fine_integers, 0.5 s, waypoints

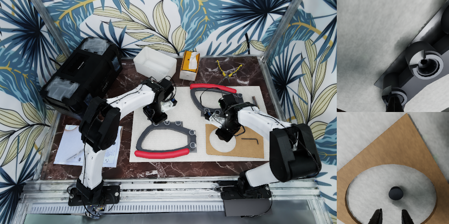R 231 -251 38, 4 3 -100, 74 -67 1, 24. L 311 54 50, -3 1 -100, -81 -59 1, 0. Camera -114 6 887, 49 -1 -87, -4 -100 -1
23117,-25078,3830,-28632,-12638,-698,2413,31090,5386,5023,27945,-14278,-417,0

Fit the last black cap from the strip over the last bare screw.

24302,-24270,2370,-27888,-10048,-5092,2354,29742,6434,2291,28104,-14276,-1733,0
